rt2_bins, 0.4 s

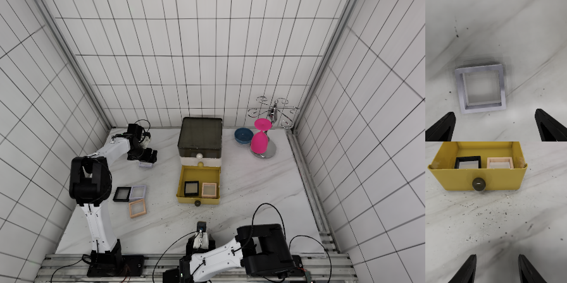R 89 -24 71, 79 -5 -62, -6 -100 0, 50. L 467 279 66, 30 -6 -95, -17 -99 1, 91. Camera -127 -62 902, 65 0 -76, 0 -100 0

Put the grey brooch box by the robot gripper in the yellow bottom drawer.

0 128 128 128 128 128 128 116 133 131 123 127 129 131 0
